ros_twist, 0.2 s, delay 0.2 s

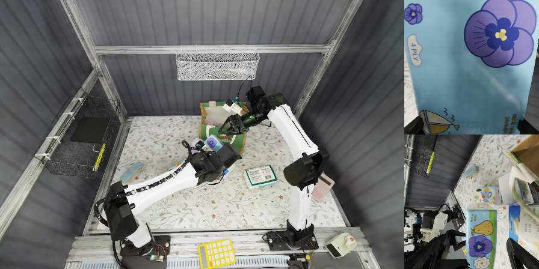R 363 -39 297, -9 82 -56, 50 -45 -74, 83. L 266 -19 223, 63 -26 -73, 40 -70 59, 86. Camera -124 68 881, 63 -1 -77, -3 -100 -1

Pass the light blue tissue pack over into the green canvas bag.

right_twist: {linear: {x: 0.000, y: 0.000, z: 0.000}, angular: {x: 0.00, y: 0.00, z: 0.00}}
right_gripper: {position: 0.084}
left_twist: {linear: {x: -0.001, y: 0.001, z: 0.006}, angular: {x: -0.03, y: -0.02, z: -0.01}}
left_gripper: {position: 0.045}
